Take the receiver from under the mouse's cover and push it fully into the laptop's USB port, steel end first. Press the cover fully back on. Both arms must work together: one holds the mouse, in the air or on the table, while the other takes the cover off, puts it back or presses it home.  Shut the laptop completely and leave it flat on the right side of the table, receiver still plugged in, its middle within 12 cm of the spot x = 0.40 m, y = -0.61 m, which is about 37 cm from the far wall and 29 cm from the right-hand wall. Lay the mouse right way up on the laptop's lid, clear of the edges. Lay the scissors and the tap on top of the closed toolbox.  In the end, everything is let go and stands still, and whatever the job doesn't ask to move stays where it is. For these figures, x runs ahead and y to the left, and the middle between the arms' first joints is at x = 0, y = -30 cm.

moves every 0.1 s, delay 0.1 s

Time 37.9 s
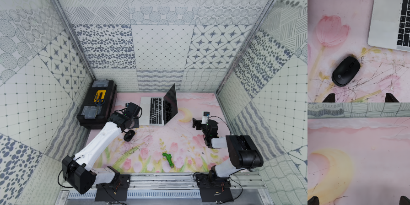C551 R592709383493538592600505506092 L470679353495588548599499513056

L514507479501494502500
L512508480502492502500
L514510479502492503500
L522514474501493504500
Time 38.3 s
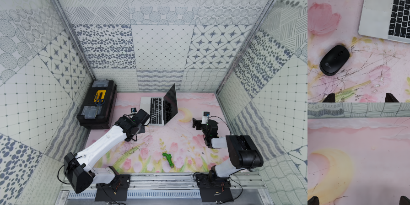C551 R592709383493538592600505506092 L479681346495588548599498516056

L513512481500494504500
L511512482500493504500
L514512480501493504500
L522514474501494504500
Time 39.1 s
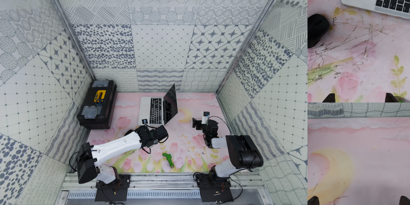C551 R592709383493538592600505506092 L495690332491589545598499521056

L517504484503496502500
L516504484503495502500
L518504483504494502500
L525507478503495503500
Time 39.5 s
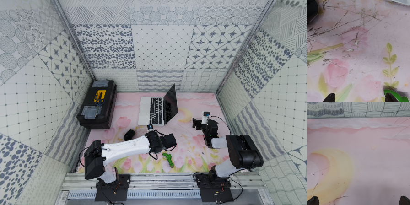C551 R592709383493538592600505506092 L504693326490589544597499524056

L517505483503496503500
L514505484503495503500
L516504482503495503500
L524507476503496503500
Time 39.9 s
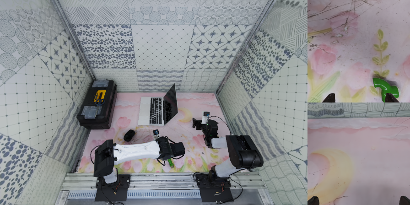C551 R592709383493538592600505506092 L512696319489590543596498527056

L516506482502497504500
L514507483502497504500
L515506481502496504500
L520508477501497504500
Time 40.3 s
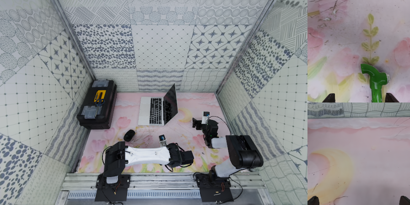C551 R592709383493538592600505506092 L521699313489589544595498530056

L514508479501498504500
L508507482500498505500
L505504485500497505500
L507504485500498505500
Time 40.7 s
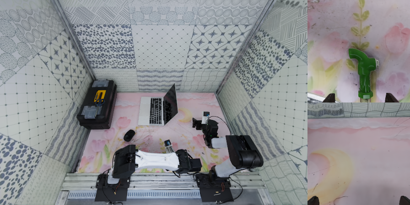C551 R592709383493538592600505506092 L529702308488589543595497532056

L504505485501499505500
L500504487501500506500
L498503490501500506500
L498502491500500506500
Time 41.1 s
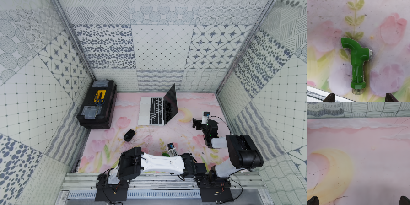C551 R592709383493538592600505506092 L534704304488589543594496534056

L498502492500500506500
L498502491500500506500
L497503490501500506500
L495502492501501506500
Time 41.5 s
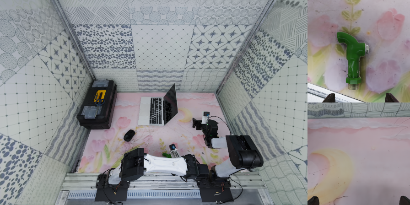C551 R592709383493538592600505506092 L536705303488590543594496535056

L492501494501501506500
L491500496501501506500
L491500496501501506500
L491500496501501506500
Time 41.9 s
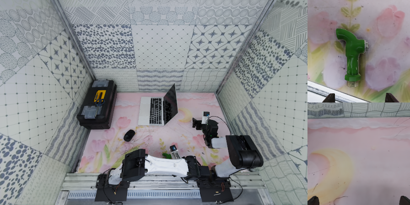C551 R592709383493538592600505506092 L537705302488590543594496535056

L491500497501501506500
L493500497501501505500
L495500499500501504500
L497499500
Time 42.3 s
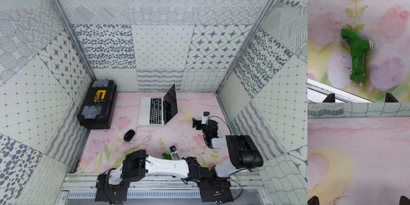C551 R592709383493538592600505506092 L535705301485589543594500535056

hold
hold
hold
hold
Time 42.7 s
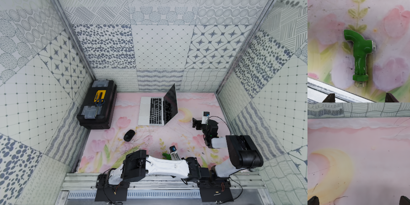C551 R592709383493538592600505506092 L534705301483589543594501534056

hold
L499513507
L496525513
L496527513
L497526516
L501522516501500497500
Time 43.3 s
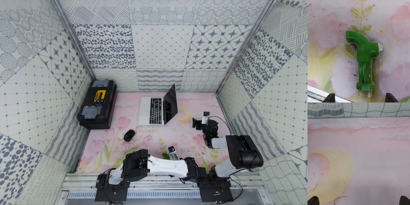C551 R592709383493538592600505506092 L532711302481589542594504534056

L500522515501501497500
L500516512501501497500
L501513511501501497500
L502511510502500497500
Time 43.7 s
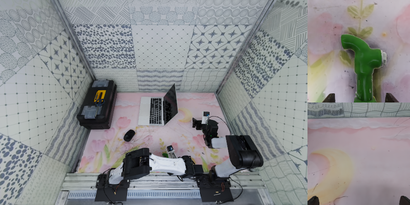C551 R592709383493538592600505506092 L531717305482589542594503534056

L500511510
L499510511
L498510511
L498510511
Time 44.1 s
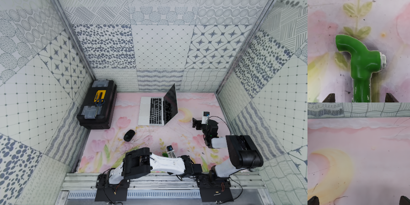C551 R592709383493538592600505506092 L532720306483589542594502534056

L497511511
L497510510
L498508509
L498505508
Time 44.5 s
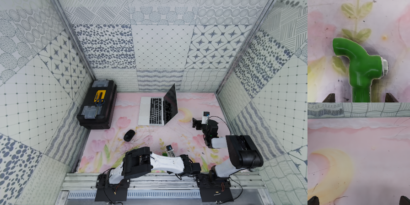C551 R592709383493538592600505506092 L532722307484590542594501534056

L498505507
L497504507
L497504507
L497503506
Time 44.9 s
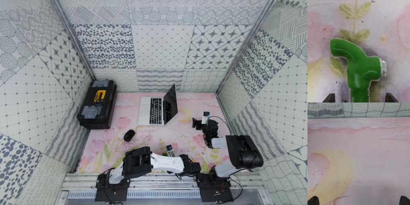C551 R592709383493538592600505506092 L532722308484589542594501534056

L499502504
hold
hold
hold
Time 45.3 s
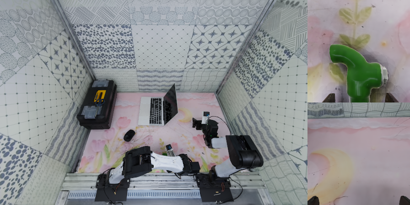C551 R592709383493538592600505506092 L531723309484589543594500534056

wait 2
L499500499499500501494
L499500499499500501494
L499500499500500500488
L499499500500500500488
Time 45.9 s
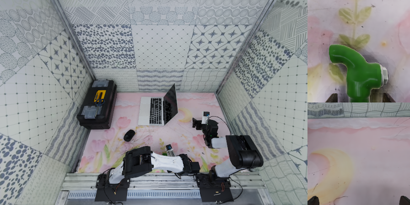C551 R592709383493538592600505506092 L531723309484589544594501534048

L499499500500500500488
L500499500500500500488
L500499500500500500488
L500499500500500500488
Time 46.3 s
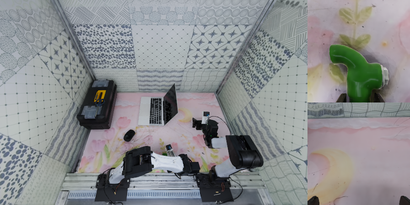C551 R592709383493538592600505506092 L531723309484589544594501534029

L500499500500500500488
L500499500500500500488
L500499500500500500494
L500499500500500500494
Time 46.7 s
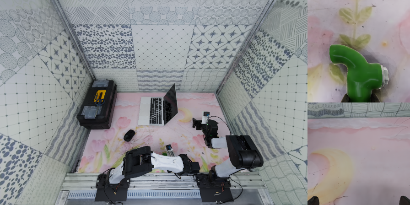C551 R592709383493538592600505506092 L531723309484589544594501534022

L500499500500500500494
L500499499500500500504
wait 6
L501489500
L501479500
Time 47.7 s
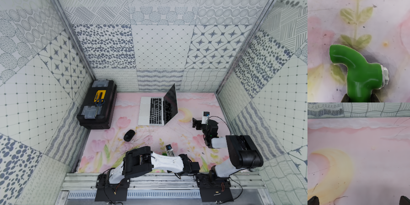C551 R592709383493538592600505506092 L531723309483588543594501534023

L502470500
L503463500
L501469501
L500476501
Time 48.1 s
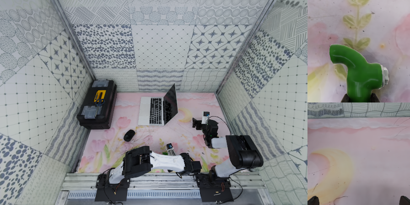C551 R592709383493538592600505506092 L531718309482588543594503534023

L500484500
L502488500
L503488500500500496500
L504488501500500496500
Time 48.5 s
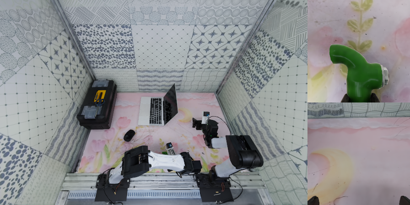C551 R592709383493538592600505506092 L530716309480588543594504534023

L504489500500500496500
L504492500500500497500
L502497500
hold
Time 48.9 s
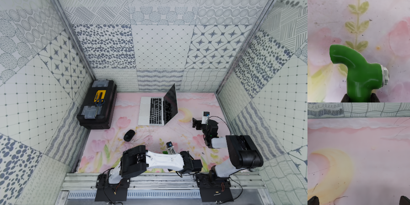C551 R592709383493538592600505506092 L531713310484589543594501534023

hold
hold
L488495506
L476489513500501500500
L465484518
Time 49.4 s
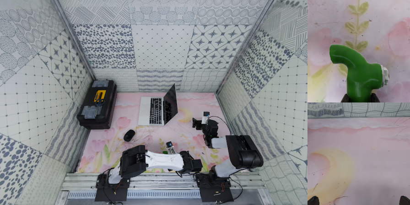C551 R592709383493538592600505506092 L530712310484589543594501533023

L472487516
L474489517500503500500
L473492517500504501500
L466491519500505502500
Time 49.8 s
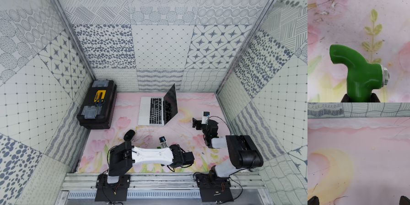C551 R592709383493538592600505506092 L520706315485589543594500534023

L475491517501503501500
L476490516501504501500
L473491517501504502500
L465490520501504503500
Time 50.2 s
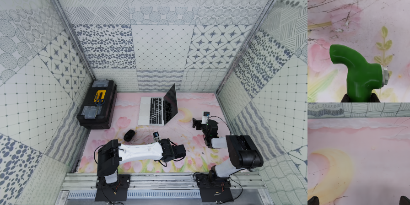C551 R592709383493538592600505506092 L511701319487590542595499532023

L473492518501503502500
L474491517501505502500
L472492517501505503500
L465490520501505504500
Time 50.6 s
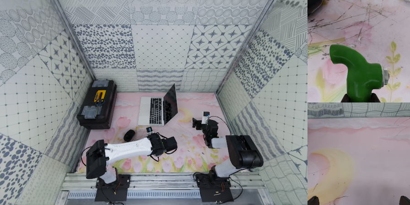C551 R592709383493538592600505506092 L501696325488590543595498531023

L474492516501504503500
L474492515501505503500
L472493516500505504500
L466491520500505503500
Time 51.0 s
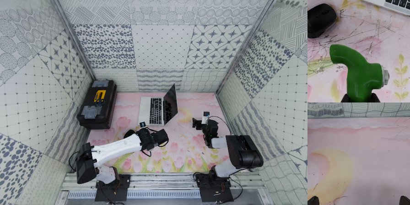C551 R592709383493538592600505506092 L491690330488589544595498530023

L475493515500505502500
L476493514499506502500
L476494514498507503500
L471493518498506502500
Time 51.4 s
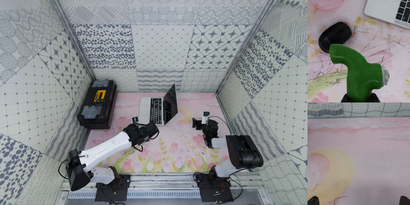C551 R592709383493538592600505506092 L480685335487588545596499529023

L479494514498506501500
L481493514498507500500
L481491517498507500500
L475486522499506499500
